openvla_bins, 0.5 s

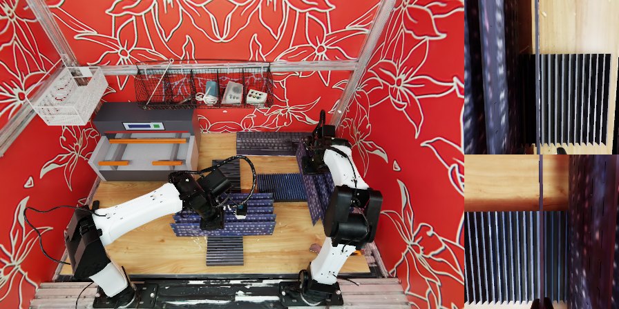R 311 67 899, 1 38 93, 100 -2 0, 2. L -38 233 760, 34 62 71, -1 76 -65, 17. Camera 873, -2 -64 -76

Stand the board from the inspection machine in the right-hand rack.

127 128 128 128 128 128 0 128 128 128 128 128 128 48
